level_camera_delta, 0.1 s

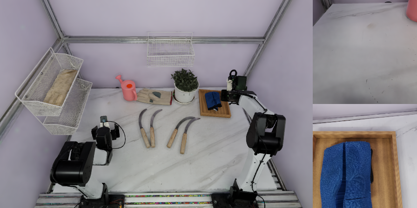R 425 748 677, 6 73 68, 100 0 -9, 32. L -279 811 492, -25 37 89, 97 11 23, 93. Camera 887, 1 78 63, 100 -1 0

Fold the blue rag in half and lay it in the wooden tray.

R494465482504501499501 L500500500
